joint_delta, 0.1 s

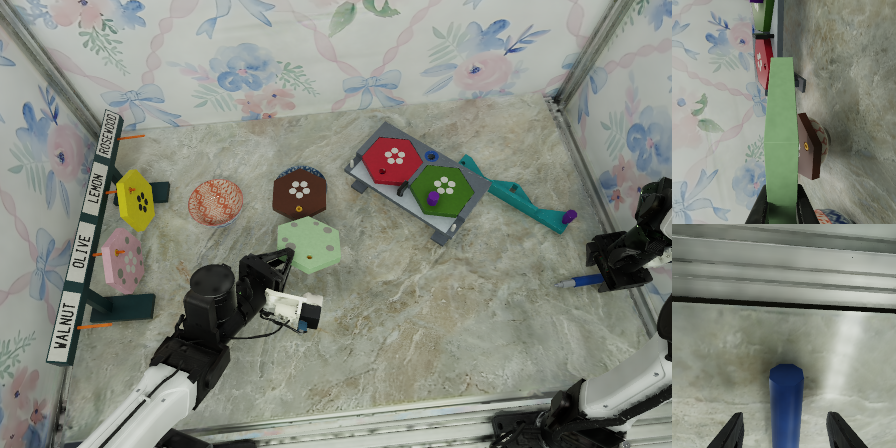R joints -33 106 67 -51 -1 52, 265 -478 30, -2 1 -100, -100 -7 2, 52. L joints -24 65 25 18 12 95, 307 123 164, 73 -58 -37, -29 23 -93, 15. Camera 3 52 853, 47 -2 -88, -9 -100 -2

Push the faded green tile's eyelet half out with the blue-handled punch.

R497503488520497491501 L500500500500500500485
